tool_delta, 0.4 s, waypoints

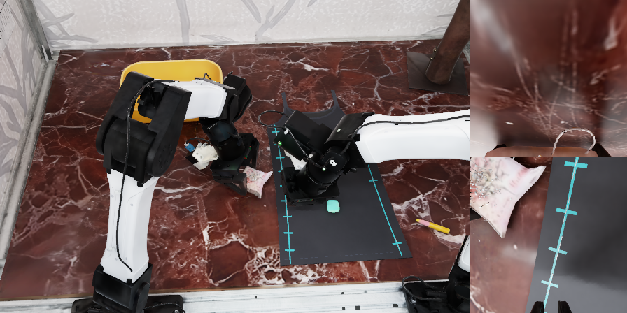R 121 828 525, -24 96 15, 95 21 23, 13. L 26 869 607, 36 92 -13, 35 0 94, 60. Camera 883, 0 79 61, 100 0 0

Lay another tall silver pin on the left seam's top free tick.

R527487484514534470499 L500500500500500500482
